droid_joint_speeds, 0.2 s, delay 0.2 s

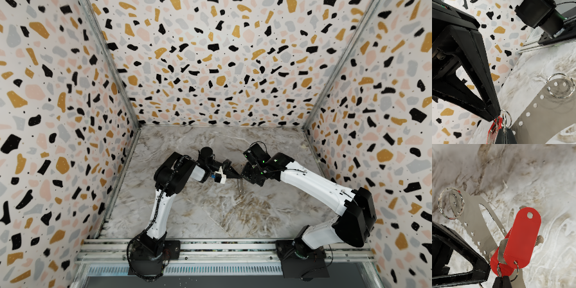R joints 41 84 70 -52 3 67, 263 -84 159, 34 22 -91, -39 -85 -35, 2. L joints -31 128 62 68 87 51, 276 -54 139, -46 -89 1, -52 27 -81, 2. Camera -144 77 874, 64 -3 -76, -1 -100 3

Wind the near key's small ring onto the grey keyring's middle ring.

[0.02, -0.03, -0.01, 0.02, 0.05, 0.04, 1.00, 0.01, 0.01, 0.04, -0.01, 0.01, -0.01, 1.00]
